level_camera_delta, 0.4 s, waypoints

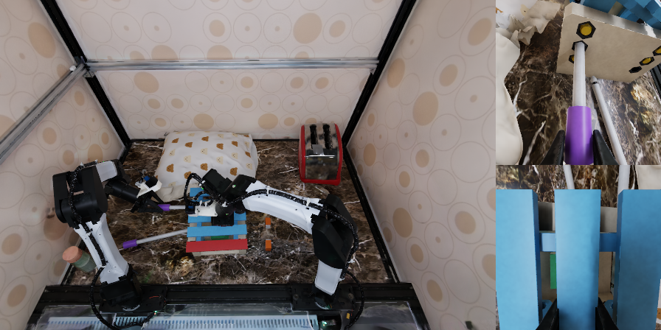R -103 716 372, -34 92 17, -6 -20 98, 32. L -333 780 446, 82 56 -13, 2 -26 -97, 26. Camera 866, 0 76 64, 100 0 0

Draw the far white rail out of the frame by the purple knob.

R504501501500503500496 L495502502499500499495
